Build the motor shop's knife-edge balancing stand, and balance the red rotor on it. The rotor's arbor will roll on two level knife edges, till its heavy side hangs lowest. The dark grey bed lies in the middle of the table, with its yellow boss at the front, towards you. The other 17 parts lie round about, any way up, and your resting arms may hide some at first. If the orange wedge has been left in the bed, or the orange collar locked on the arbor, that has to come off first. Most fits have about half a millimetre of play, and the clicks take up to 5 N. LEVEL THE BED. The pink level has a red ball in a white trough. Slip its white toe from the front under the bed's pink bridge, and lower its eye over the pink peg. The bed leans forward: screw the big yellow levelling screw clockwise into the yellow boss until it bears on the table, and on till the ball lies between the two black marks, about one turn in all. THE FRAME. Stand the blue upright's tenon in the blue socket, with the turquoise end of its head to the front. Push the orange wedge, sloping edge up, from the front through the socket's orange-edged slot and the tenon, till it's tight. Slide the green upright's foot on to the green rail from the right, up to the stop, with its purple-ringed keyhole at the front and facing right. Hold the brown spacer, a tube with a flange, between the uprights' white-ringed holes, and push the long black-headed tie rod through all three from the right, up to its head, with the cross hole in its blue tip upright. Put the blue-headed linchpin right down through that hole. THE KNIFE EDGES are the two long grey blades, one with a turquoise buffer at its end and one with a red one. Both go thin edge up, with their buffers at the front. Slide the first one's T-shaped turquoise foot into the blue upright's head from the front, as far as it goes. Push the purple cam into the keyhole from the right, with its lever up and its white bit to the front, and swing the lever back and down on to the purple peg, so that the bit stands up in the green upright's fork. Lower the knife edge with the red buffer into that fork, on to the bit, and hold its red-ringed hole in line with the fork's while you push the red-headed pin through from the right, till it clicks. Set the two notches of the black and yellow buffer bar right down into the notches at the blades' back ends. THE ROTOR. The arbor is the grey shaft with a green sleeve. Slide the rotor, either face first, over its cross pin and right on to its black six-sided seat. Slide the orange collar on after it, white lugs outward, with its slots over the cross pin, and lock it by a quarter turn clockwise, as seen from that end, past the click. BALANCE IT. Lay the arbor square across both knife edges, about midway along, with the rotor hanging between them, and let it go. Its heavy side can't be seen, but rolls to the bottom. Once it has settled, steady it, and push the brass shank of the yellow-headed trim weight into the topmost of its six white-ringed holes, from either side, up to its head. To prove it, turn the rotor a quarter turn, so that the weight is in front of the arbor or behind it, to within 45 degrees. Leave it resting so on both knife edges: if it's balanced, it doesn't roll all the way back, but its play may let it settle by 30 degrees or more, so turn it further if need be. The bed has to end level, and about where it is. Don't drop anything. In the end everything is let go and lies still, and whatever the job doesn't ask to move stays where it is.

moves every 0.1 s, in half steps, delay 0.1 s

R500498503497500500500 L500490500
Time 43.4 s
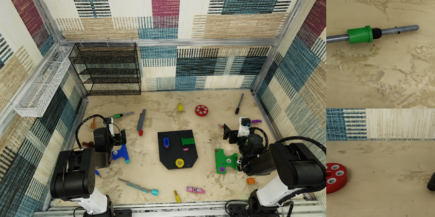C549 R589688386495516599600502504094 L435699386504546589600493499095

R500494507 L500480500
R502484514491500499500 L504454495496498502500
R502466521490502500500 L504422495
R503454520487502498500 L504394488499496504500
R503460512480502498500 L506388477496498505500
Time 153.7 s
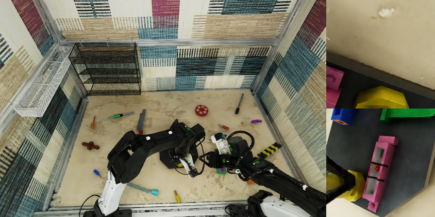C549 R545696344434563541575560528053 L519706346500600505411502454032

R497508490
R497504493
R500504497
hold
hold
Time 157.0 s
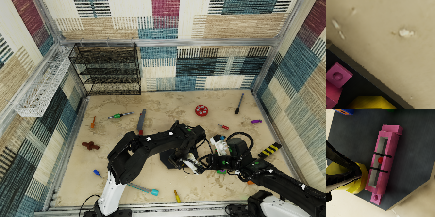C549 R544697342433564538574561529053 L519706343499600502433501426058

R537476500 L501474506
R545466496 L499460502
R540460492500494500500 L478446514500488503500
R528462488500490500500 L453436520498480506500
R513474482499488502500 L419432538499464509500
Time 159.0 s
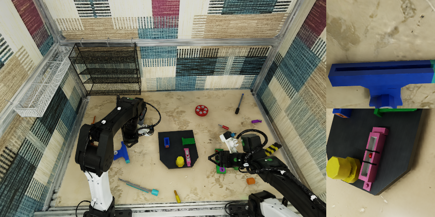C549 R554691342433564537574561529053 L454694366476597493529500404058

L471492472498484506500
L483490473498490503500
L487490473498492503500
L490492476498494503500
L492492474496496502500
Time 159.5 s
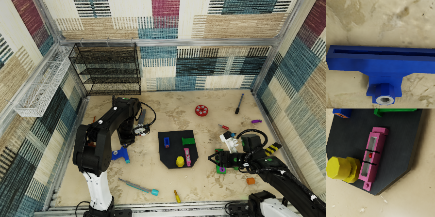C549 R554691342433564537574561529053 L450694366475596492536501407058

L493492475496496502500
L493492475
L494492481
L495494486
L497498493
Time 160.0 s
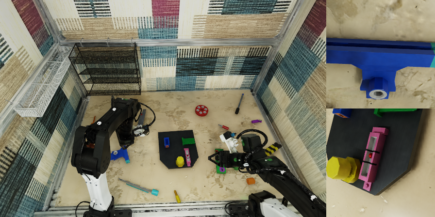C549 R554691342433564537574561529053 L449693363475596490538501407058

L498502496
hold
hold
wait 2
L494506501498502506500
L488512499496502512500
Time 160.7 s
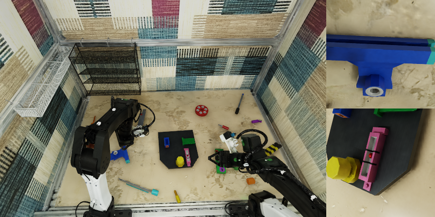C549 R554691342433564537574561529053 L449693362474596489538500408058

L478524496492506521500
L469536495488508531500
L470540493486510529500
L475542497487508525500
L484538498491508516500
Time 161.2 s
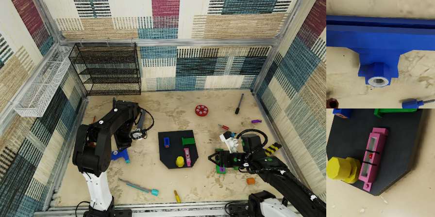C549 R554691342433564537574561529053 L444696361462591486536501407058

L489536505496506509500
L489544505496504505500
L488552503
L486560502
L480562503
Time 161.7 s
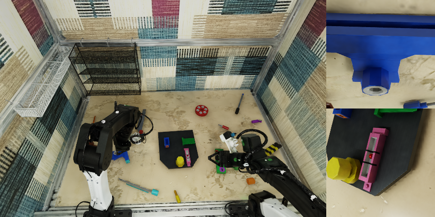C549 R554691342433564538574561529053 L441701359458589485535501406058

L481558506
L484552508
L490542510500506500500
L493536510500506500500
L496530509499506502500
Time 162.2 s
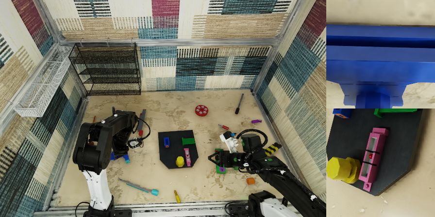C549 R554691342433564538574561529053 L438708358458589485536501407058

L497524508
L498520506
L499520504496504502500
L498520503496504502500
L499516502
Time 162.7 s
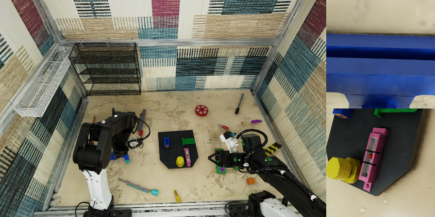C549 R554691342433564538574561529053 L437710359457589486535502406058

L499510502
L500502503
hold
hold
hold
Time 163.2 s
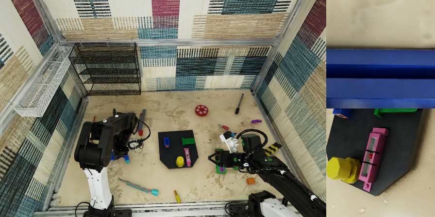C549 R554691342433564538574561529053 L437712359457589486533501406058

L501500498500500500460
L501500498500500500460
L500500500500500500470
L503500500498500499487
L503500500498500499487
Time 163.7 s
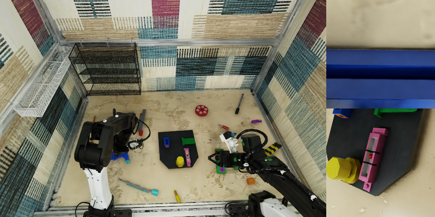C549 R554691342433564538574561529053 L437712359457589486533501406023

L501500498498500499487
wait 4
R495494504501496498500 L503494500
R490488510502490497500 L502486501
R478474524505478494500 L504472501500500497490
R467464533508466489500 L509458501502498494490
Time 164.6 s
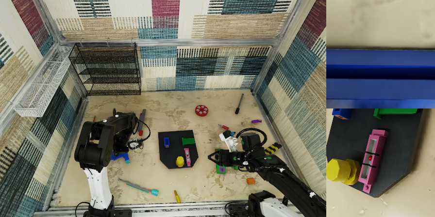C549 R553691344433565537574560530053 L437712359456589485533500406023

R452462539511454488500 L527444510507496483490
R441466537512444487500 L547432517511494471490
R435478535511438488500 L570424523519494457490
R432486532510436490500 L586420528521494446490
R429498530510434493500 L596434527523494440490
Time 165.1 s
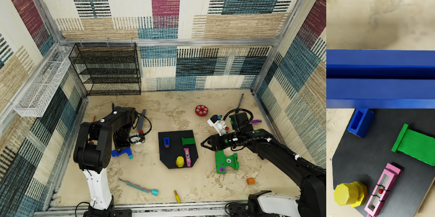C549 R545684358432569525570550551053 L443705362468594486536499407023

R424506527509434494500 L605450529522496435490
R422516525510434497500 L611464531524498433490
R420524522508434499500 L617470540526500430490
R426532513506438502500 L619464547530504428490
R429536506503442502500 L622460546533506427490
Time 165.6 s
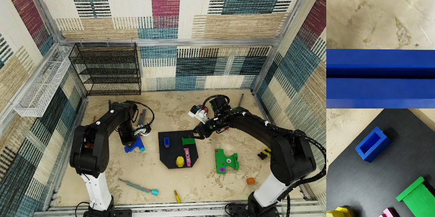C549 R531686371431572507550540577053 L458701366501600493538493408023

R439536496502450504500 L622450543533508427490
R447532489499456504500 L622442539531512426490
R460524481496464505500 L621430541532514425490
R468518477494470505500 L617420535533516423490
R478512469491478506500 L614418530533518423490
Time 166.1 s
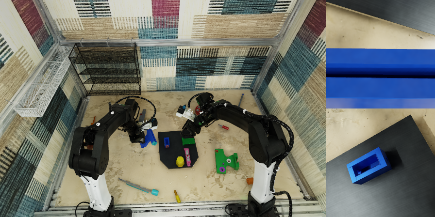C549 R522693378431573495530534589053 L475698371536593502533489406023

R483508466489482505500 L613416527535520424490
R486504465488486503500 L608430524536524423490
R486504465488488503500 L605444519538526424490
R486504465486490505500 L592454512535526427490
R489504465486490505500 L582456510536526432490
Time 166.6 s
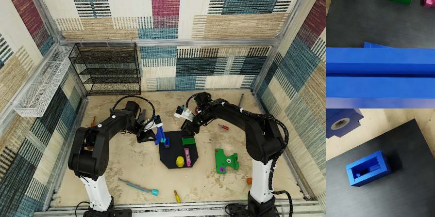C549 R520694378432573493525533591053 L489696372567574506522488403023

R489504465486492505500 L565456512534522443490
R491506469488492503500 L552460513530520455490
R494506478490496500500 L541464512525516466490
R499506487493498500500 L533466509520512472490
R502504494 L528470505516510477490
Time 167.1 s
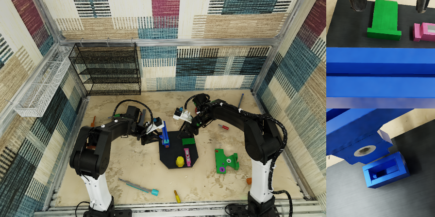C549 R519694374431571486521538590053 L496697373580559507514493401023

L525474503515510479490
L525474503514510481490
L525474503516510482490
L525474503514510483490
L525474503514510483490
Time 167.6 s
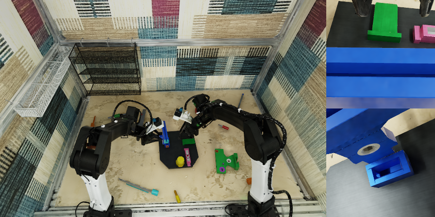C549 R519694373431570485521539590053 L496697373581558507513493401023

L525474503514510483490
L525474503514510483490
L525474503514510483490
L525474503514510483490
L525474503514510483490
L525474503514510483490
L525474503514510483490
L525474503514510483490
L525474503513510485490
L525474503513510485490
L525474503513510485490
L525476503514510483490
L526476504514510483490
L526478504514510483490
L528480503514510483490
L529482504516510482490
L529484504516512482490
L531484505517512483490
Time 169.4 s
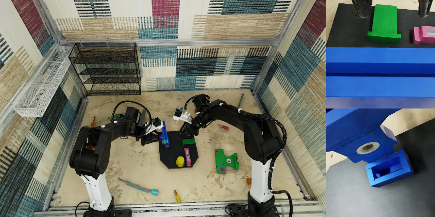C549 R519694373431570485521539590053 L496697373582556507513494401023

L532486503516512484490
L534488505516512484490
L534490505517512483490
L536492504517514483490
L536492504519514484490
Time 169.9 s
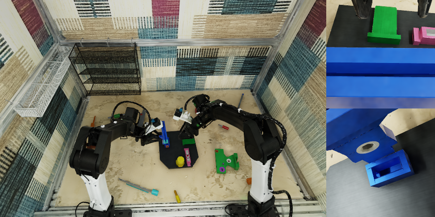C549 R519694373431570485521539590053 L495697373583555507513494401023

L538494505518514486490
L538496502518514486490
L538498502518514486490
L538498502518514488490
L536498501518512488490
